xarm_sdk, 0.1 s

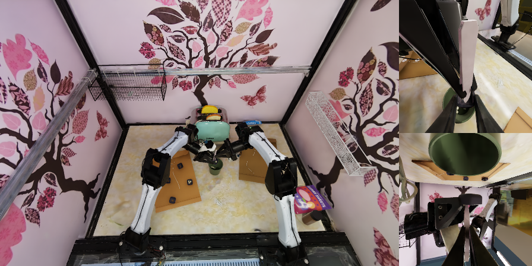R 395 -10 181, -28 89 -37, -95 -31 -4, 9. L 395 10 135, -28 -86 -43, -95 30 1, 30. Camera -85 39 907, 65 5 -76, 8 -100 0
right.set_servo_cartesian([394.9, -10.1, 181.1, -174.1, 68.3, -66.2])
right.set_gripper_position(83)
left.set_servo_cartesian([394.9, 9.7, 135.0, 178.3, -64.6, -106.2])
left.set_gripper_position(275)

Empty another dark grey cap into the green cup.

right.set_servo_cartesian([397.7, -6.5, 182.1, -166.2, 67.6, -58.0])
right.set_gripper_position(0)
left.set_servo_cartesian([394.8, 9.8, 134.9, 178.4, -64.6, -106.3])
left.set_gripper_position(178)
